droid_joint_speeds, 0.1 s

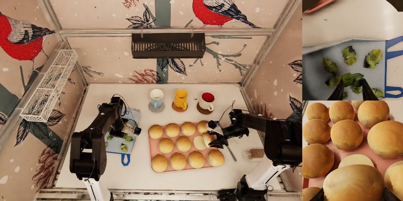R joints -10 102 52 -47 -49 -86, 273 -226 59, 4 76 -65, 96 -22 -19, 70. L joints -10 108 80 -59 6 102, 347 230 76, 0 -10 -100, -93 37 -3, 29. Camera -74 108 897, 61 -5 -79, -10 -99 -1

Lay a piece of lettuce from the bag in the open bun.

[0.00, -0.01, 0.02, -0.03, 0.03, -0.01, 0.27, -0.32, -0.09, -0.05, 0.11, 0.19, -0.38, 0.70]
